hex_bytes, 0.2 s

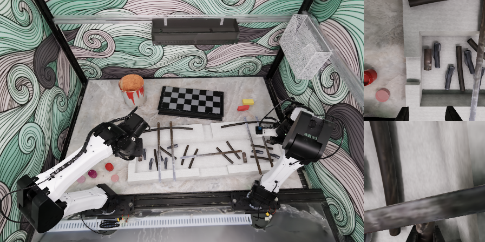R 456 887 468, -7 100 2, 18 -1 98, 13. L -191 762 356, -2 96 28, 100 0 8, 36. Camera 918, 1 83 55, 100 -1 0

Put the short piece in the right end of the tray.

8048067FF807805801FFF8008008008008008009D6
